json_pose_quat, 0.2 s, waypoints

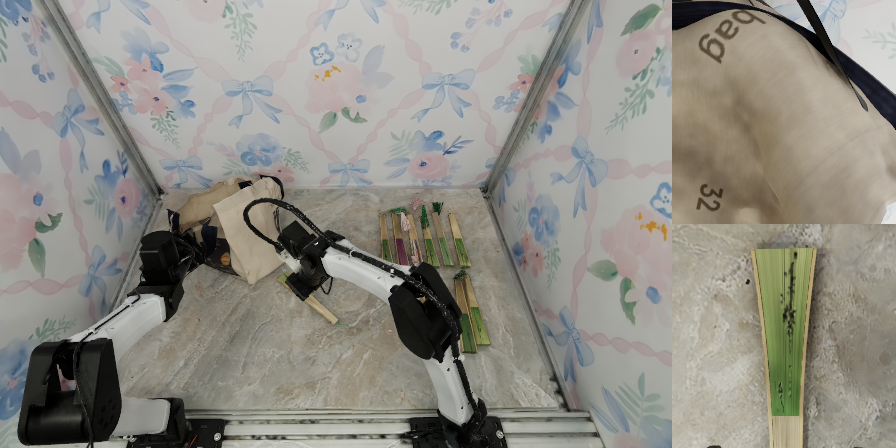R 334 36 74, 21 22 -95, 73 -69 0, 55. L 426 330 178, 94 10 -33, 25 47 85, 7. Camera -120 -40 889, 63 0 -78, -1 -100 0
{"right": {"position": [0.334, 0.036, 0.074], "rotation": [0.059, -0.907, -0.392, -0.143], "gripper": 0.055}, "left": {"position": [0.426, 0.330, 0.178], "rotation": [0.475, 0.392, 0.715, 0.332], "gripper": 0.007}}

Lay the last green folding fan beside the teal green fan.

{"right": {"position": [0.345, 0.049, 0.048], "rotation": [0.064, -0.904, -0.395, -0.152], "gripper": 0.050}, "left": {"gripper": 0.000}}
